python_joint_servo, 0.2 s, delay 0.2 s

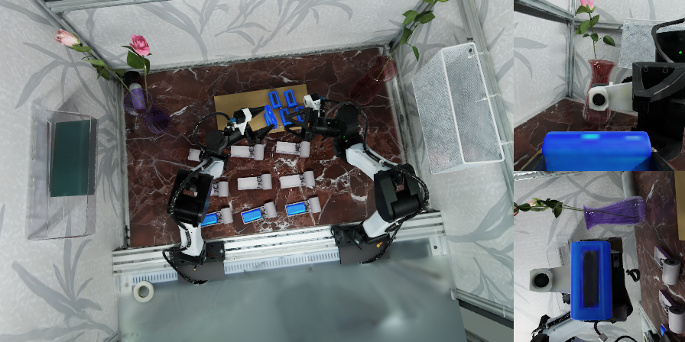R joints 12 107 54 44 -63 88, 401 -67 197, 25 97 -8, -14 -5 -99, 73. L joints -21 122 59 76 48 -16, 426 5 201, 33 -93 14, -94 -31 12, 68. Camera 108 72 1103, 16 -2 -99, -11 -99 0
right.servo_j([0.210, 1.876, 0.947, 0.762, -1.108, 1.541])
right.gripper.move(0.073)
left.servo_j([-0.362, 2.136, 1.027, 1.332, 0.846, -0.284])
left.gripper.move(0.068)

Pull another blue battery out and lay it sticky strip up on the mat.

right.servo_j([0.224, 1.851, 0.946, 0.803, -1.097, 1.562])
right.gripper.move(0.074)
left.servo_j([-0.366, 2.128, 1.024, 1.342, 0.841, -0.286])
left.gripper.move(0.055)
